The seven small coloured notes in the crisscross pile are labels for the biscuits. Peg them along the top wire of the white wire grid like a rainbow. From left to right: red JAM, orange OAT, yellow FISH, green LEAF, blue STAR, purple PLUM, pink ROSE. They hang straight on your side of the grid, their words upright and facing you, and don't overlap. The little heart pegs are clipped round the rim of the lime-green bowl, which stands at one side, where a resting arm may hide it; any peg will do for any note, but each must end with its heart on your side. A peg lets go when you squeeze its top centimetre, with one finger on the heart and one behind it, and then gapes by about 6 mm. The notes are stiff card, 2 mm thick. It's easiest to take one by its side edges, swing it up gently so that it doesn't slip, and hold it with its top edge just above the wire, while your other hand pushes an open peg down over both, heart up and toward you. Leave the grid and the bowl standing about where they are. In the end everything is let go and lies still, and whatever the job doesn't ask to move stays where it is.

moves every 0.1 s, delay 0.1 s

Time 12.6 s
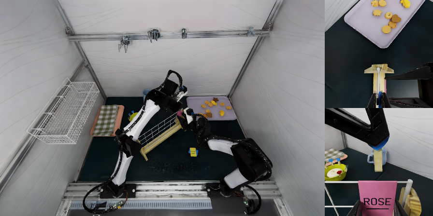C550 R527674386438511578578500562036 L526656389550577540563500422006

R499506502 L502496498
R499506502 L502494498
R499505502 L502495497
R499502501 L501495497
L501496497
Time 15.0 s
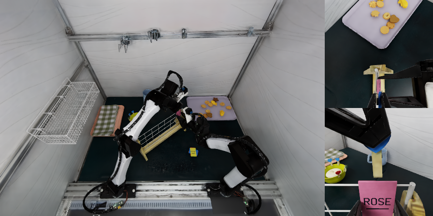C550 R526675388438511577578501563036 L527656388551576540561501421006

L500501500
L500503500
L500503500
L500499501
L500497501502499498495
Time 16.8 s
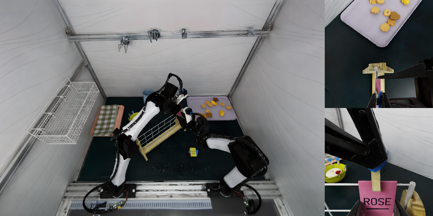C550 R526676388438511577578501563036 L527660388551576540561500421006

hold
L499499501
hold
L498499502
R500501500 L498500503
L497500503
R500502500 L498501503
R500503500 L498502502
R500503500 L499503502
R500503500 L499506501
R500504500 L499509501
R500504500 L499509501
R500504500 L500509501
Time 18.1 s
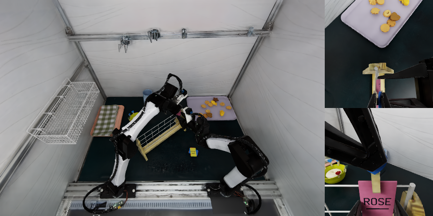C550 R526675388438511577578500563036 L527660388551576540561500421006

R500504500 L500508501
R500504500 L500508501
R500503500 L499509502
L499508502
L499508502
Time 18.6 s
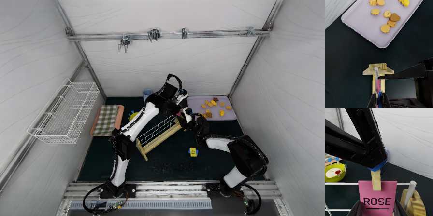C550 R526676388438511577578501563036 L527660388552575541561501421006

L500508501
L500508501
L500508501
L500507500
L500507500
L500506500
L500506500
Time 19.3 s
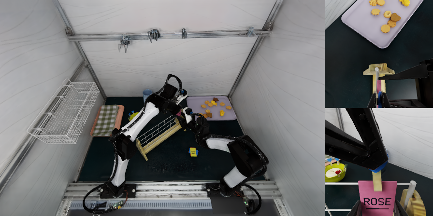C550 R526676388438511577578501563036 L527661388552575541561501421006

L500505500
L500505500
L500505500
L500505500
L500503499
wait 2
L500501500500500500514
L500501500500500500514
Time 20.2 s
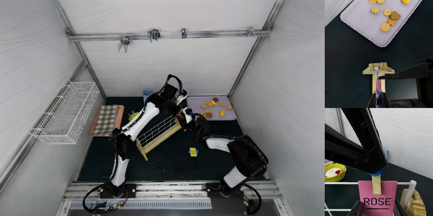C550 R526676388438511577578501563036 L527662388551576540561500421007

L500500500500500500512
hold
L500497501
L500497501
R500500500500500500514 L500497501
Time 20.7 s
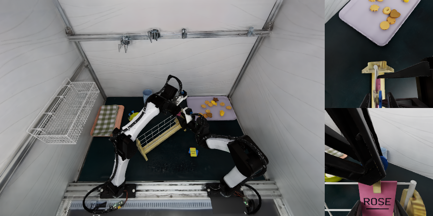C550 R526676388438511577578501563036 L527663388551577539561500421019

R500500500500500500506 L501497501
L500497501
L500497501
L501497501
L500497501
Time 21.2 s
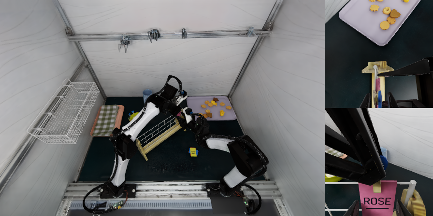C550 R526676388438511577578501563042 L527663388551577539561500421019

L500497501
R501500498 L499495500
R502500496 L497494498
R506500492 L493488495
R509497488500501500500 L489482491
R513495482497502499500 L481476488
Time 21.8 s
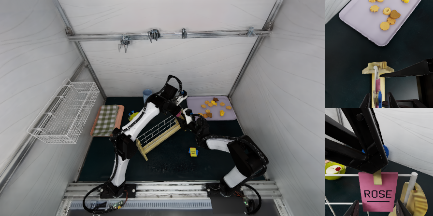C550 R527679387438513577578501563042 L527663388551577539561500421019

R516492478495503499500 L475470485501498500500
R517498475488506496500 L464476489501494502500
R518511473480509494500 L456487492500490504500
R519524471473512491500 L445511502499483508500
R518534468467513490500 L437527510498478511500
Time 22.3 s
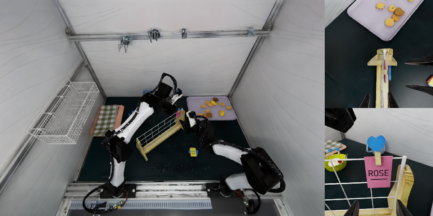C550 R533677379442523578581504559042 L517658386547578542565501424019

R520537467465514489500 L433534517499474512500
R521534468464515488500 L433532522502472512500
R523530467465516488500 L433528524504471512505
R523528464466516488500 L433526525505470512505
R524528462466516488500 L434524525505471511500
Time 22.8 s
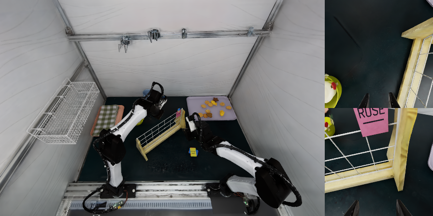C550 R538689367459561568589512544042 L492678391518587546583511446022

R525528461466516488500 L434525524505471512500
R525527461466516488505 L444527522505474511500
R524529460466516488505 L453531519504477511500
R524528458466516487500 L469533515502482508500
R523526457466516487500 L479532511501486507500
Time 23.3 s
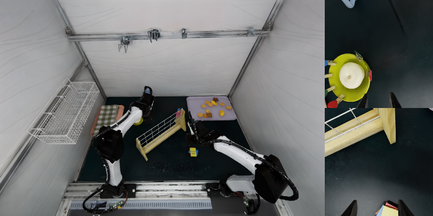C550 R544700355478588543596512523046 L471690399492586550593524473024

R521524460468515488500 L487522508501490505500
R518524462469514489500 L491513505502492503500
R514522468473512491500 L492506503502494503500
R511519475477511493500 L493504501501495502500
R507512483484509495500 L494504500500496502500
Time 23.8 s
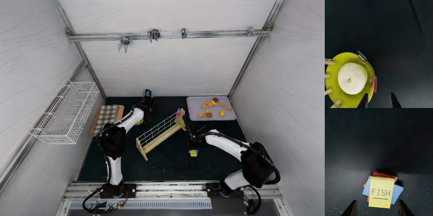C550 R550711343497599510600503506046 L468697402486585550594527481024

R505506489489507497500 L494504499499497502500
R503500493493505498500 L494504499499497503500
R502497495496504499500 L494504498499497503500
R502496496497503499500 L494504498499497502500
R502496496497502499500 L496503498
